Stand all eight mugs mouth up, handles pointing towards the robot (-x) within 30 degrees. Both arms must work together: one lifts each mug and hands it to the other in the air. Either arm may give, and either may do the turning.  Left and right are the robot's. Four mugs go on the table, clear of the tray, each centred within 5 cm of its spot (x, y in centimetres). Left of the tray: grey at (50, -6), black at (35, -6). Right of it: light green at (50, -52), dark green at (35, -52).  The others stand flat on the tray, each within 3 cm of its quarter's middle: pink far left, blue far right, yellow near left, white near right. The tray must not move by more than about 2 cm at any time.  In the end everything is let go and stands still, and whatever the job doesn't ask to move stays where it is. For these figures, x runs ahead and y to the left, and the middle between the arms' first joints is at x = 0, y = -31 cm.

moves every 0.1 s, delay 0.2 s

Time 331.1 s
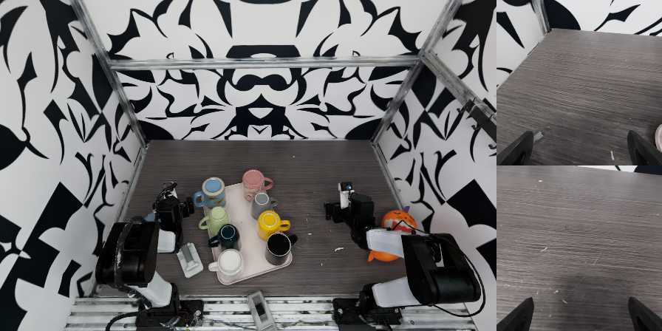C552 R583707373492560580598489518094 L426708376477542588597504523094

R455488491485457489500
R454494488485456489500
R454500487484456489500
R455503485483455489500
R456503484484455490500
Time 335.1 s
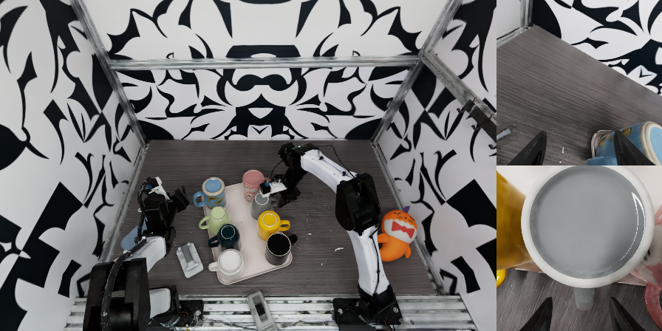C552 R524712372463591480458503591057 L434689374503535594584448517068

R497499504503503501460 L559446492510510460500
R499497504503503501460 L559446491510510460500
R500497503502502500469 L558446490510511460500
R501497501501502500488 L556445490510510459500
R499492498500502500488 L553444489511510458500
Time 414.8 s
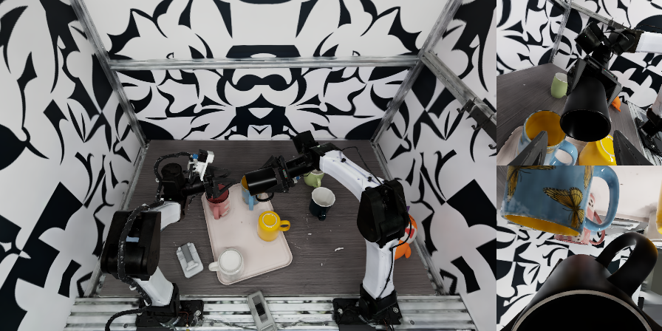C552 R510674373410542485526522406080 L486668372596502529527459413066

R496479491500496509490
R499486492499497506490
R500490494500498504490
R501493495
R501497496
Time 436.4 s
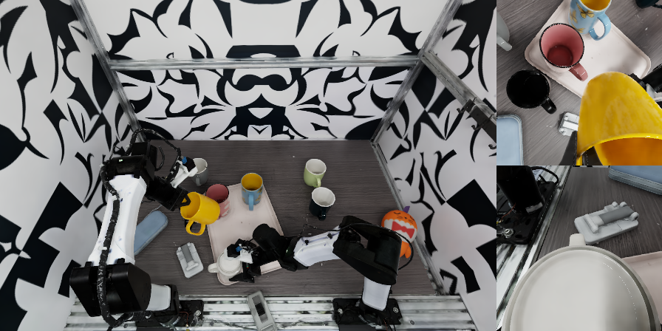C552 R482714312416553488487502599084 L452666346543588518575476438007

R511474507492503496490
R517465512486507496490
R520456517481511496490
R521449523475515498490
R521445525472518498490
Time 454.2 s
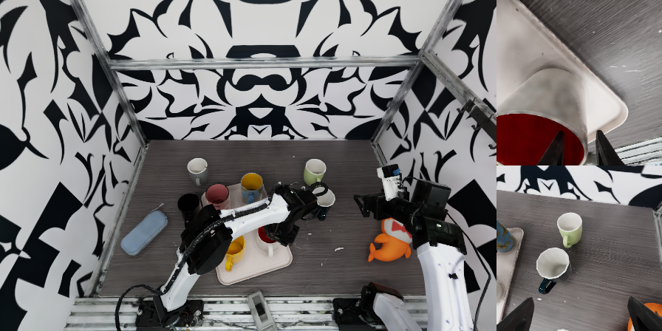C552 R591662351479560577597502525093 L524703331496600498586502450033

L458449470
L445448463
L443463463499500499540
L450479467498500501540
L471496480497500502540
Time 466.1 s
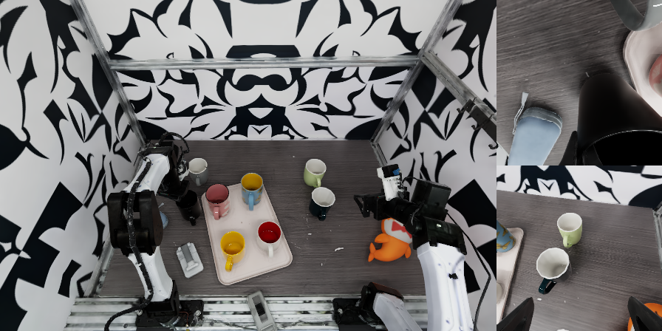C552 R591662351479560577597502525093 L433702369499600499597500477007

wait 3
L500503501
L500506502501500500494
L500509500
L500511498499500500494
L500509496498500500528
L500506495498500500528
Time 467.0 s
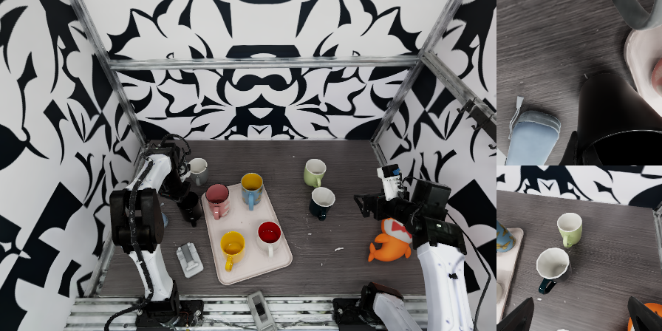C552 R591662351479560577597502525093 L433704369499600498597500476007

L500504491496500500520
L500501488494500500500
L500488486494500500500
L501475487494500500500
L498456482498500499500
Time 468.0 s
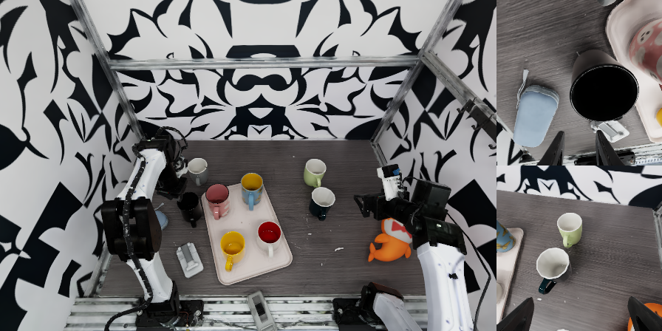C552 R591662351479560577597502525093 L435685359501600499597499475033

L499495465497499502540
L498504482496499502521
L497507491496499502511
L497506494497499502500
L497506494497499502500
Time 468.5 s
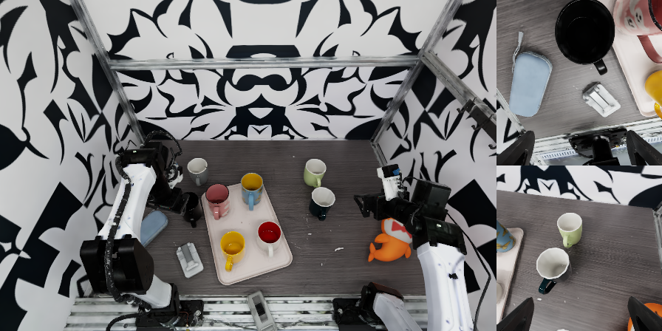C552 R591662351479560577597502525093 L435678346501600500597499475092

L497506495497499502500
L498505496
L498503498
L499502499
hold
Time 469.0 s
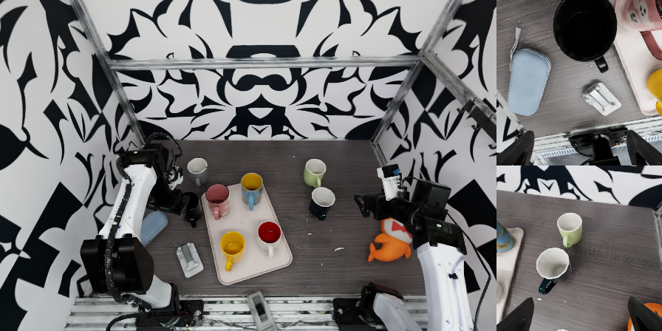C552 R591662351479560577597502525093 L435679344500600497597499475093

hold
hold
hold
hold
hold
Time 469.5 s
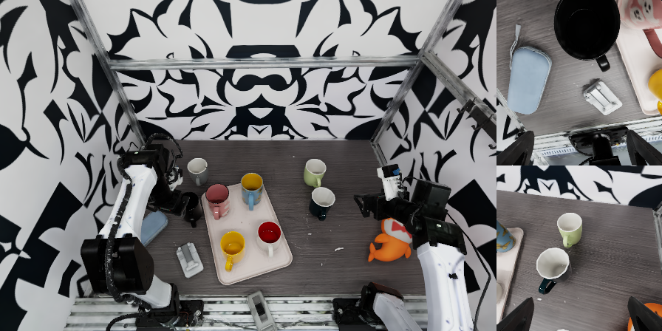C552 R591662351479560577597502525093 L435679344500600497597500476093

hold
hold
hold
hold
hold
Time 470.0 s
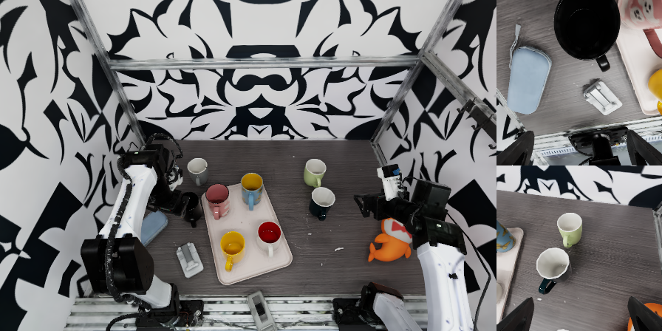C552 R591662351479560577597502525093 L435679344500600497597500476093

hold
hold
hold
hold
hold
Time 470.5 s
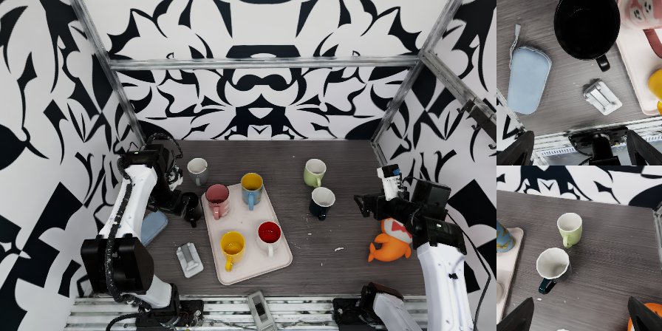C552 R591662351479560577597502525093 L435679344500600497597500476093

done
